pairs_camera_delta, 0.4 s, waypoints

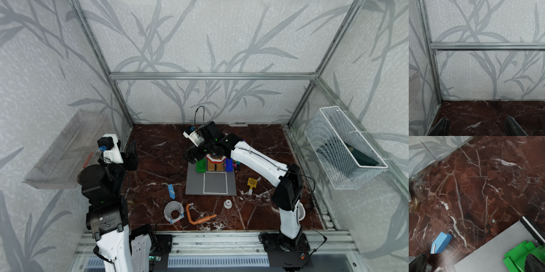R -65 76 801, -68 23 70, 55 -48 69, 93. L -275 27 587, -2 -77 64, 100 -1 1, 50. Camera 894, 0 -64 -77

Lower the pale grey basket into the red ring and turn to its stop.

R: position x=-36 y=+125 z=-36 rotation rx=-13.5 ry=+28.4 rz=+8.9 grip=+1 | L: position x=-1 y=-1 z=-2 rotation rx=-0.1 ry=+0.2 rz=+0.1 grip=+1
